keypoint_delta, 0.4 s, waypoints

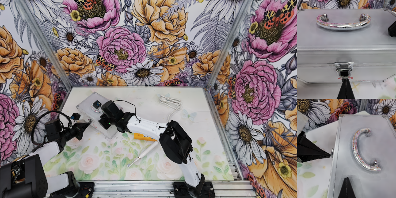R -260 693 457, -70 56 44, 54 0 84, 0. L -357 752 447, 53 40 75, 82 0 -58, 0. Camera 868, 1 76 65, 100 -1 0

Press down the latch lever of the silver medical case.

R500505499504507498504507498 L506510511496501503496501502
